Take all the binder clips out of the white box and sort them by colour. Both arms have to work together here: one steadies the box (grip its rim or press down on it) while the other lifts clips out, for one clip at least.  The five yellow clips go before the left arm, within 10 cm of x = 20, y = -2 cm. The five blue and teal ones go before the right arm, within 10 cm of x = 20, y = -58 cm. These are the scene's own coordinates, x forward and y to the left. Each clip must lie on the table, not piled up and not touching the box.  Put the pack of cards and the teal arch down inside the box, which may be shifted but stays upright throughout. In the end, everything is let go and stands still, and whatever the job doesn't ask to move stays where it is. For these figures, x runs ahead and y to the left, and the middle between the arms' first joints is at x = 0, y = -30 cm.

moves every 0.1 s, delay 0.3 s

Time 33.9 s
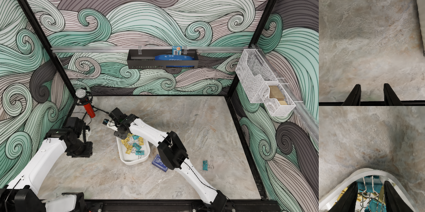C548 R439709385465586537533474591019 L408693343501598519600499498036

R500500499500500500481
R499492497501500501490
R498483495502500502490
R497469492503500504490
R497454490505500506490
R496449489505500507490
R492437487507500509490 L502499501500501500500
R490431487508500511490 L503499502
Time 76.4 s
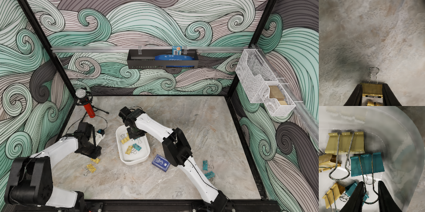C548 R465712380496598521592495538019 L411715353506597521592503462031

R498454500508499508490 L501466501
R494434503512499512490 L504456504501499500506
R492424504515499514490 L506453503500498499506
R493431503514499513490 L513462504497494499500
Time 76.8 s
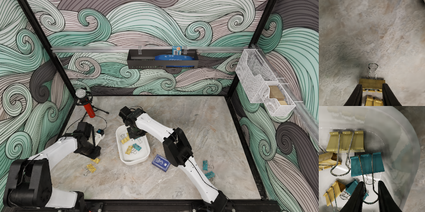C548 R466709379495597522593496538019 L411711353506598521592503462031

R494442501512499511490 L517472505495490499500
R495456500510499508490 L519481505494488499500
R507466495507500506490 L520490508494485500500
R518468490506502505490 L520495511494482500500
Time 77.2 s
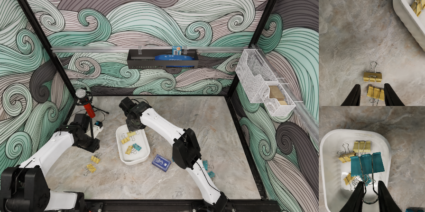C548 R465686380482592535592504538019 L414696356507597525593503464037

R521471490505502505490 L518497512495483500500
R526477491504504505490 L517497514496483500500
R530488492502505504490 L517496514497482501500
R534499491499507502490 L518496515498483501500
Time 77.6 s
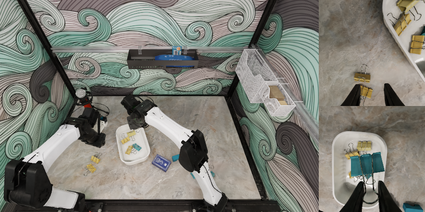C548 R469678376479591537592506538019 L422694359506598521597500474037

R536502491498507501490 L519496516498483501500
R535501490499507502490 L519497516498482501500
R534500489499506502490 L518497516497482501500
R535499488499507502490 L519498516497482502500
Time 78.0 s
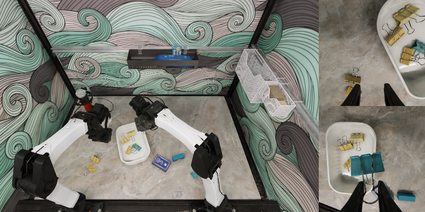C548 R480676372482591537594506533019 L429693363504598520599499487037

R535499488499507502490 L519498516497482502500
R535502487498506502490 L518498514498483502500
R536503487498506501490 L518498514498483502500
R537504486497506501490 L517499514498482502500
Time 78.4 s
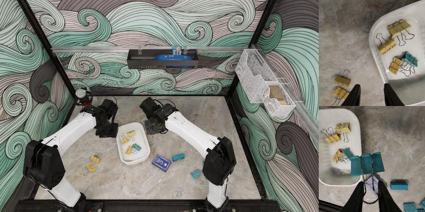C548 R493677366486593535596505526019 L436691369502598518600498501037

R535505486497506500490 L517499514497483503500
R537506484497506500490 L517501514497483503500
R539507482496506499490 L518501513497483503500
R539508482496506499490 L516501512497483503500
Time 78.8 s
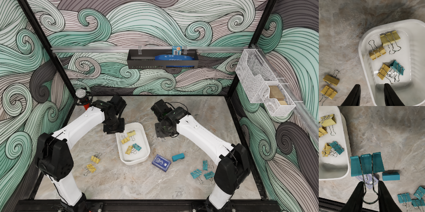C548 R505678362488594533598506519019 L443689374500598518599497515037

R539507482496506498490 L515506511497485504500
R539509481495505498490 L512510510497486504500
R538509481495504498490 L510513509497487504500
R539510480495504498490 L507516507498490504500
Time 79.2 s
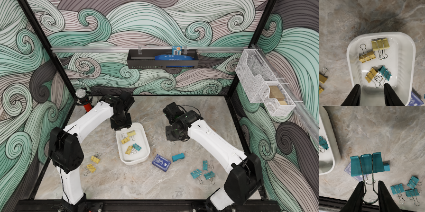C548 R518679357492595531599505510019 L451688379498599517596497528037

R539510479495504497490 L504516507498492504500
R538510480495503497490 L502516506499494504500
R534509481495502497490 L502516507499496504500
R528509484496501498490 L501514506500497504500
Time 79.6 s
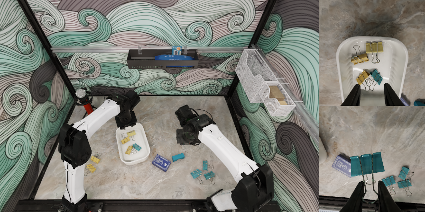C548 R530680352496596528600504502019 L454691381496599515593498537037

R522509486496500498490 L501513506500498503500
R518508488496500498490 L501512506500499503500
R514508489497499499490 L500513505500499503500
R509507492497498499490 L499513503499499504500
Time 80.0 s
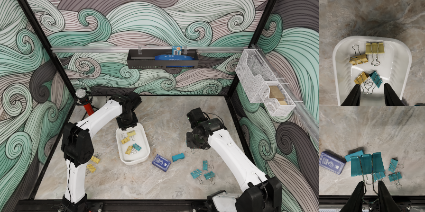C548 R541681348499597525600502496019 L455694382495599514592499539037

R508507492497498499490 L499514503499499504500
R507506493 L499515502499499504500
R509506493498499500490 L499517503499499504500
R510507492498500500490 L498518502498499504500
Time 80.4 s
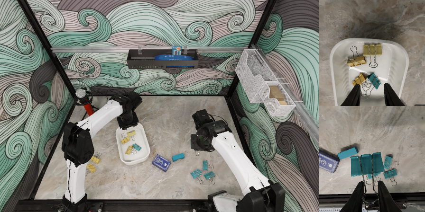C548 R544682346501597524600500495019 L455694383496599515592498539037

R509507492 L498519501498499504500
R506507493 L498518501498499504500
R503506495 L497516500498499504500
R501506496 L498514500498499504500
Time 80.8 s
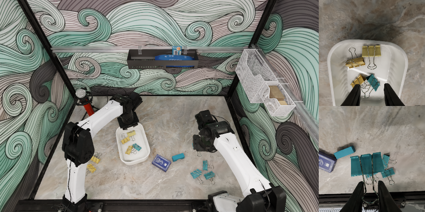C548 R547682345501597524600500494019 L456695384496599516592497539037

R501506497 L497514500498499504500
R501505497 L497514500498499505500
R501506496 L497514500498499505500
R500505497 L497512499498499504500
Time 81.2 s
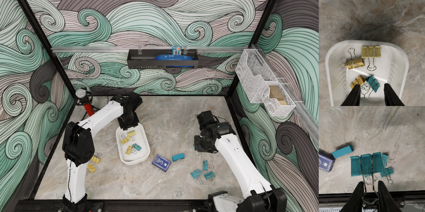C548 R548682344501597523600500494019 L456696384496599516592497539037

R500502499 L498507499499499503500
hold
hold
hold
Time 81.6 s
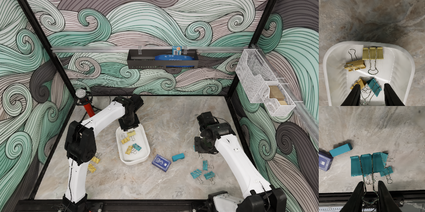C548 R548684343501598522600500495019 L455700384493599514592501540037

hold
R500512502498501498490 L501505500
R500526504496501496490 L502510501
R500540505495501494490 L502516501499500499500
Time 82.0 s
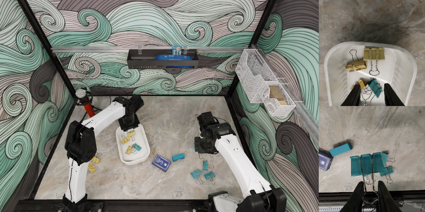C548 R548684343501598522600500495019 L455700384492599515591502540037

R501547506495502493490 L503521501
R500539508498502493490 L503519502
R500533510501502495490 L503517502
R500529511503502497490 L504514503
R501528509503501497490 L503512503
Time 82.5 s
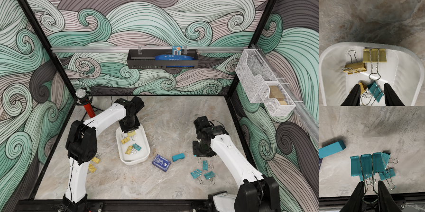C548 R548697342506599513600495496019 L455705383491599513591503540037

R501523508502501498490 L503510503
R500519508502501498490 L503509502
R500515507502501498490 L502508501
R501514505502501498490 L502508500
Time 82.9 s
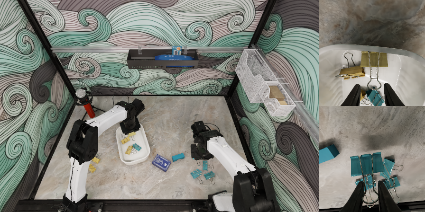C548 R548706343507599514600494495019 L455709384491599514591503541037

R502514504501501497490 L502507500
R502513503 L502507500
R502512503 L502506500
R501510503501501498490 L501507500
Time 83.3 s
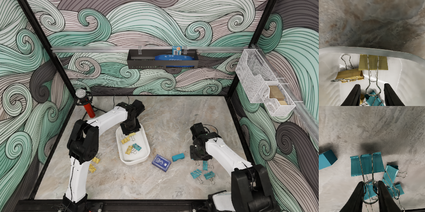C548 R548709345506599516600494495019 L455711384491599514591502541037

R501508503503501498490 L501508500
R501506503502501498490 L502507499
R501504502 L501505499
R501502502 L501503500
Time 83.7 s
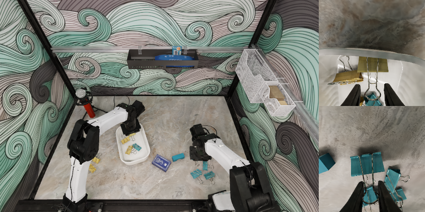C548 R548712345506598517600494495019 L455712384492599514591502541037

R501502501 L502502500
R502502501 L502502500
R501502500 L501502499
R501502499 L501502499
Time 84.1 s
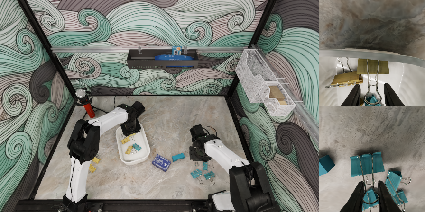C548 R548712346507598518600494495019 L455713384492599514591502541037

R501502499
R501502499
hold
hold
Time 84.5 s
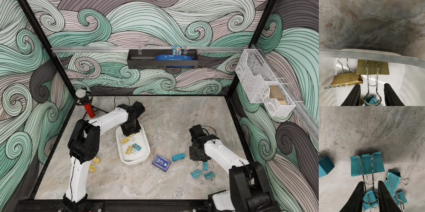C548 R548712346508598518600493494019 L455714384492599514591502541037

hold
hold
hold
hold
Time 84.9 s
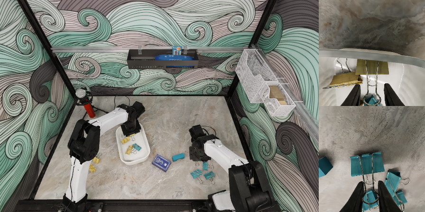C548 R549713346509598518600492494019 L456714384492599514591501541037

R500500499500500500514 L500499501500499500463
R500500499500500500514 L500499501500499500463
R500500500500500500512 L500499501500499500481
L500499501500499500481
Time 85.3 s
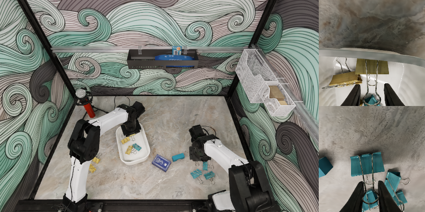C548 R549713346509598518600492494019 L456714384493599514591501541019

L500499501500500500481
L501499502
R499490500 L501490502501500499490
R498480500 L501482502502500499490
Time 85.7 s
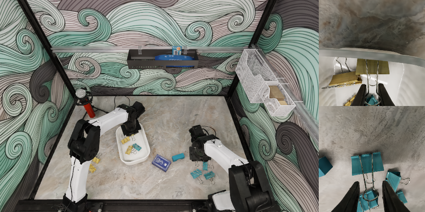C548 R549713346509598518600492494032 L456714384493599514591501541020

R494461501500498500538 L501464501504500499490
R490445503501496501538 L501448501506500498490
R485450502500491500520 L500437502507500498490
R483465497497487499500 L499430501508500498490
R483481492493484498500 L499431499509501498490
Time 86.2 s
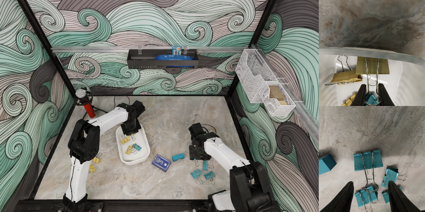C548 R547705348508598519600493496069 L456711384493599513591501541020

R483489493493482497500 L497435495508501499490
R481492497494481498500 L495438493507501500490
R480494499495480499500 L495440494507501500490
R477494501496479500500 L487446484506506501490
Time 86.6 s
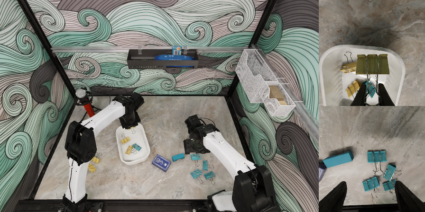C548 R541696349507598519599492508069 L457694386496598520591496541020

R475494502496477500500 L479452473506512503490
R477495501496480501500 L477461471505513504490
R476495502496479501500 L474473467503517505490
R476495501496479501500 L473487468503520505490
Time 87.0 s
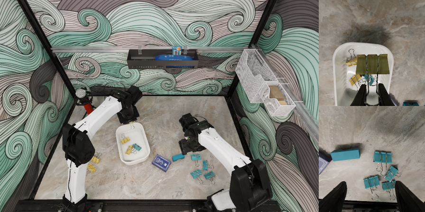C548 R535695349506598517596490527069 L456682384498597523592493538020

R477495501497480501500 L475496470502519505490
R476494501497479501500 L475495472503520504490
R475494502497478501500 L476491475505521502490
R477495502497480502500 L479492477505520501490
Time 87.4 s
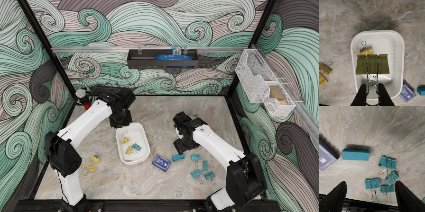C548 R529694351504599516589489544069 L448679371496598520597499522020

R476495501497479502500 L478492474504521501490
R475495501497478502500 L478494473504522501490
R476495501497480502500 L480496475504521501490
R475495501497479502500 L479497473503522501490
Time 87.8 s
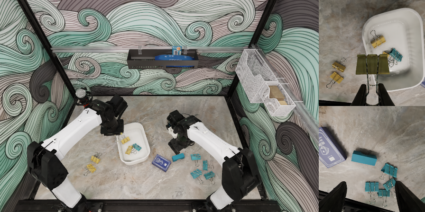C548 R523694352502599515580490559069 L441679362497598521600502505020

R475495500497478501500 L479497472504523501490
R476495500497479501500 L481498474503521501490
R475495500497478502500 L480498472503522501490
R475496500497478502500 L479499471503523501490
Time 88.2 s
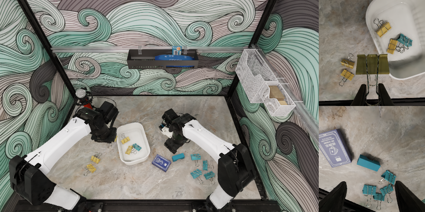C548 R516693354499599514568490573069 L434680352499598520599504487020

R477496499497480502500 L480501471502521502490
R475496499497478502500 L479501469502522502490
R474496499497477502500 L479502467502523502490
R476496499497479502500 L480503469501521502490
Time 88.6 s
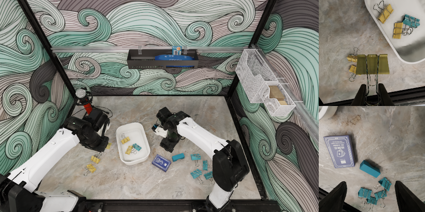C548 R510693355497599513553490584069 L426681343500598521595506469020

R476496499497478502500 L480503466501523502490
R475496498497478502500 L480504465501524502490
R477496498497479502500 L481505468500522502490
R474496498498477502500 L481505465500524502490
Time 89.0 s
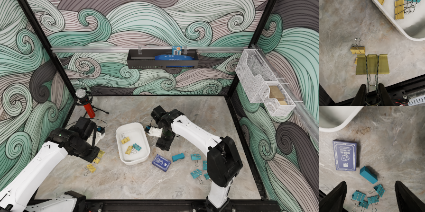C548 R503692357494599512536491593069 L420682334502598521588508453020

R471497498498474503500 L481505465500526502490
R477497497497479503500 L488505472500521501490
R475497497497478502500 L493504476500520501490
R474497498498476502500 L496504481500519500490
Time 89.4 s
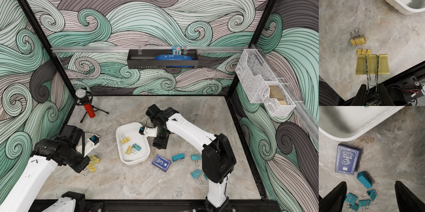C548 R496691358492599512517490598069 L412683324503598520579510440020

R467496499498472503500 L498505486500514499490
R466497498498470503500 L500503490501510499490
R466497498498469503500 L505501495502508498490
R467497497498469503500 L505501497502506498490
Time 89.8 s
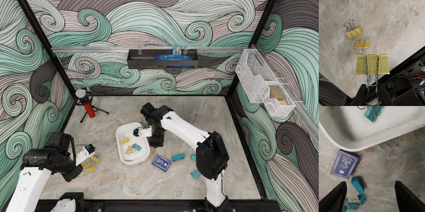C548 R489690360488599511497489599069 L407684318503598519571511430020

R468497496499469502500 L505501498502504498490
R468497496499469502500 L504501498502503498490
R468500496498469502500 L503501498502502498490
R468503496498469502500 L502501499
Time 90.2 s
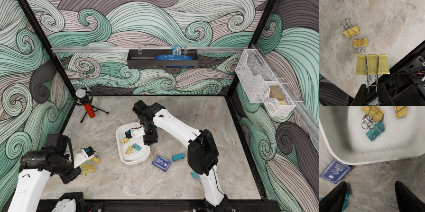C548 R479689363484598510471486595069 L408684317505598519567511426020

R473511496497473501500
R478516494496477500500
R485516493495483500500
R489515493494488500500
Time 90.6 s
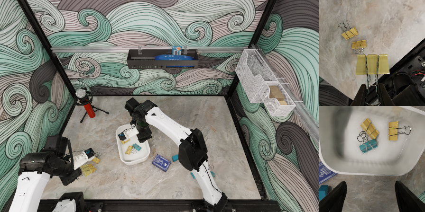C548 R468689366480598509447482583069 L409684316507598520565511425020

R492513493494492500500
R492512494495494500500
R494510493495495500500
R495509493495496501500
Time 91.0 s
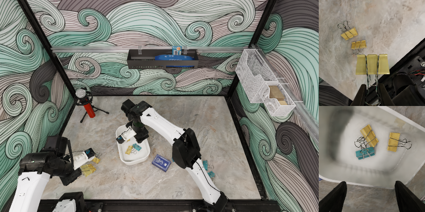C548 R465694366481598505438484577069 L409684316507598520565511425020

R494508493495496501500
R494509494495497501500
R493512494494497500500
R494511494495497501500
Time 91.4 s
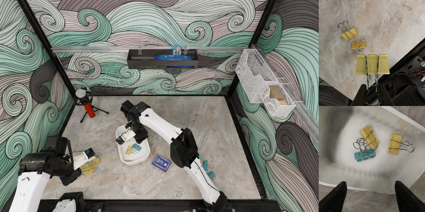C548 R465697367481598504437485576069 L409684316507598520565511425020

R495508493495497501500
R496504492495497501500
R496503491495497501500
R496503492495497501500
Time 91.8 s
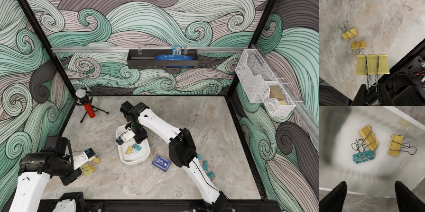C548 R464699367482598503437486576069 L409684316507598521565511425020

R496503491495497501500
R497503492496497501500
R499502494497498501500
R499501496
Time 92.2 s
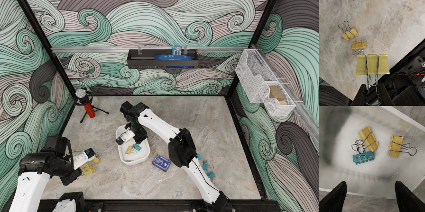C548 R463699367482598502436486576069 L409684316507598521565511425020

R501501498
R502501499
R502501499
hold
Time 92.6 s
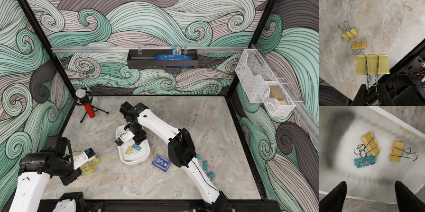C548 R462700366480598499435487575069 L409684316507598521565511425020

hold
R500497501
R500497502
R500497502
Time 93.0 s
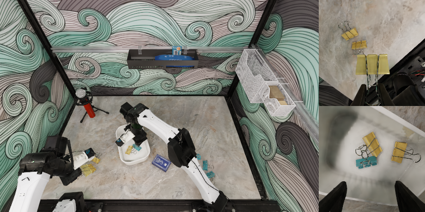C548 R463701365481598498435489575069 L409684316507598521565511425020

R500497502
R500497502
R500497502
R500497501
R500497502
R500497501
R500497501
R500497501
R500498501
R499500499501498499475 L501511501496500499490
R497503497501495498475 L502522501493500497490
R496512493501492496486 L503535502491500495490
R496521489500489494500 L505541504491501494490
R497526488500489493500 L506535506494502494490
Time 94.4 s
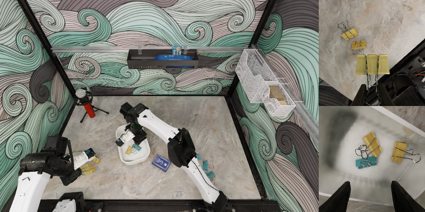C548 R463701365481598498434488574045 L409687316507598518566509425020

R498532492499492494500 L507531508498502495490
R500536496499495494500 L506526509502501496490
R500534500499497496500 L506525507503501497490
R499530501499497496500 L505518507502501497490
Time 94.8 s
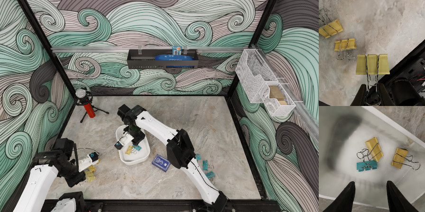C548 R461703362484599498428489568044 L409700315511599506567498425020

R499528501499498497500 L505514507502501498490
R498527501499498497500 L505511507502501498490
R500527500499499497500 L505512504
R500526500498499496500 L505510502
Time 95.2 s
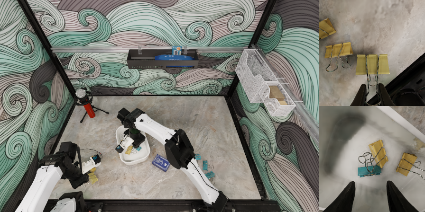C548 R461707362484599498426490567044 L409707316511599508566498425020

R501526499498499496500 L505509502
R500522500499499497500 L505506501
R498519501 L505506502501501498490
R496517503500499498500 L505506502
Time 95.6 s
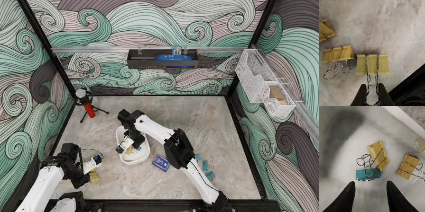C548 R461710362485599498426490567044 L409710317511599509566499425020

R496516503 L506506501
R496516502 L505503501
R498516501 L505501501
R499516501 L505500500
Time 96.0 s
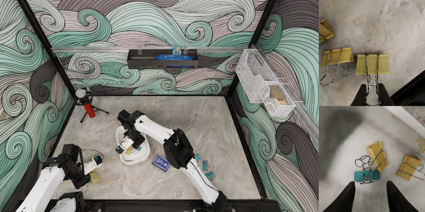C548 R460711363484599499426489567044 L409712318511599510566500425020

R499516500 L505500499
R499516500 L505501499
R499514500 L504500499
R499508499 L503500499
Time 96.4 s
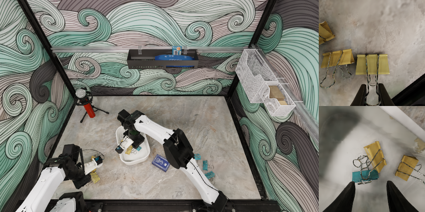C548 R460711363484599499426488567044 L410713318511599511566501425020

L502500499
R500498500
R500497500
R501497500
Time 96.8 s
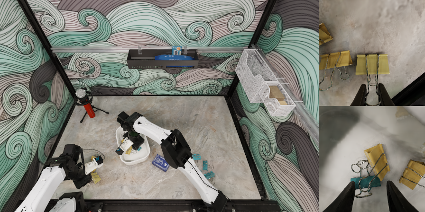C548 R460715363486599498426491566044 L411713318513599510566499425020

R501498500
hold
hold
hold
